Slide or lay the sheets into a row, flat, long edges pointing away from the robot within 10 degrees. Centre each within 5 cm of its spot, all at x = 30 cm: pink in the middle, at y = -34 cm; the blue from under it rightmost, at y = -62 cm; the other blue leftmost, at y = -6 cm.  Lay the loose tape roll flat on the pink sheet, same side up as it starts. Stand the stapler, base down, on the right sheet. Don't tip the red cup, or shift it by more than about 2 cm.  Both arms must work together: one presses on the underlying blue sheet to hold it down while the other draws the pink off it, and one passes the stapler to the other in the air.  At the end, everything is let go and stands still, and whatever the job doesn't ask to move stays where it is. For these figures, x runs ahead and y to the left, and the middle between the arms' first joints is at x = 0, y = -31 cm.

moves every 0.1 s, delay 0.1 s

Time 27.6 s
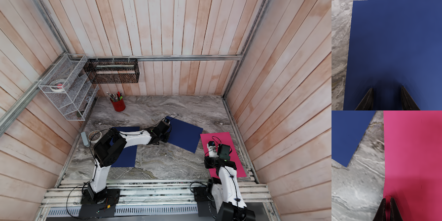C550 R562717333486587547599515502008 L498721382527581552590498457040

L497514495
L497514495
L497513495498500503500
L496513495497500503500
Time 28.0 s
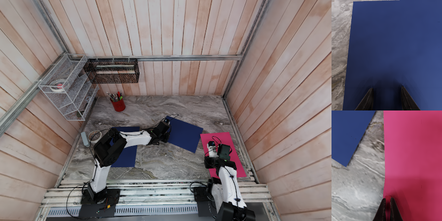C550 R562717333486587547599515502008 L498721382528580553590498457040

L496512495497500503500
L495512495497500503500
L496512494497500503500
L496512494496500503500
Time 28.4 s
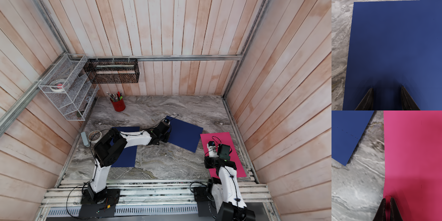C550 R562717333486587547599515502008 L498721382528579554590498457040

L496512494496500503500
L495512494496500503500
L496512493496500503500
L496511493496500503500
R501493501502500497492 L495514492496500503500
R501487501503500494492 L494516492496500503500
R501485501504501494492 L494516492496500503500
R500483504505500495492 L494516492496500503500
R504483511507501497492 L494515491495501504500
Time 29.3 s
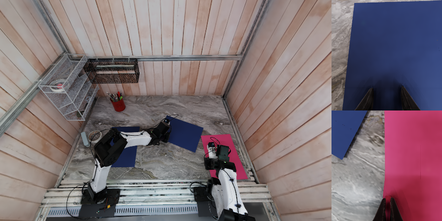C550 R563717331491589545600510501008 L498721383528579555590498457040

R507483516508501498492 L494515491495501504500
R510483519509502498492 L494516490495501504500
R512483521510502498492 L494515490495501504500
R513482523510501497492 L494516490495501504500
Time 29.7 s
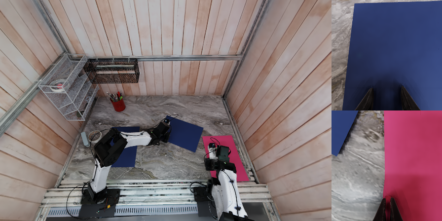C550 R564717330494590544600508498008 L498721383528578555590498457040

R514482524510501496492 L494515491495500504500
R512482524510500496492 L493515491495500504500
R509482523511500497492 L493516491495500504500
R508482522511499497492 L493516491494500504500
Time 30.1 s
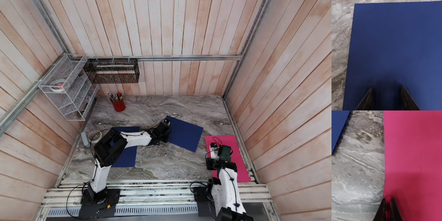C550 R566717330496590543600507495008 L498721383528578555590498457040

R507482522511499497492 L493516491494501504500
R506483522511499497492 L493515491494501504500
R505483522511498497492 L494515490495501504500
R505483521510498497492 L494515490495501504500
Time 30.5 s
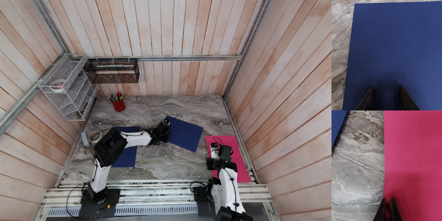C550 R567717330496590543600507494008 L498721383528578556590498457040

R504483520510498498492 L494516490494501504500
R502484519509498499492 L495509494494501504500
R500486516508498500492 L497502496494501504500
R498491511506498500492 L497494496494501504500
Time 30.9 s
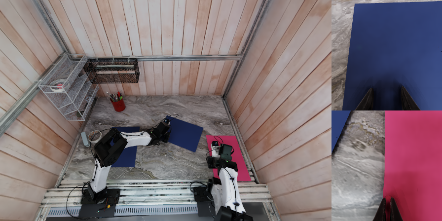C550 R569715333500588547600504494008 L498721383528579555590498457040

R496495506504498501492 L497486496495501503500
R496498502 L496478496496500502500
R496499501 L497471497497500501500
R497501499 L498471498
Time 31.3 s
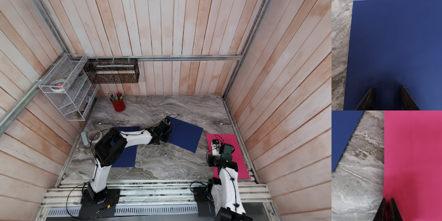C550 R569713335500586551600503495008 L498721382525582552590500457040

R498501499 L499472499
R499501499 L491471502
R499502498 L483470505501500497500
R500502499 L476469507502500497500
